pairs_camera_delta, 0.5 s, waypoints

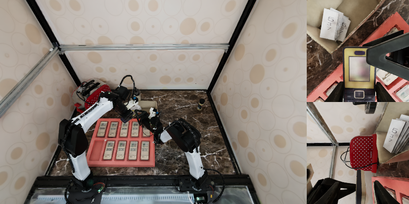R -111 78 908, -71 -54 45, 0 64 76, 56. L -165 89 882, 20 45 87, 72 54 -45, 48. Camera 885, 0 -64 -77

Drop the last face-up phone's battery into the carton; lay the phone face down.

R: position x=-3 y=+2 z=-2 rotation rx=+0.0 ry=-0.2 rz=-0.3 grip=+1 | L: rotation rx=+0.1 ry=-0.1 rz=+0.0 grip=-11
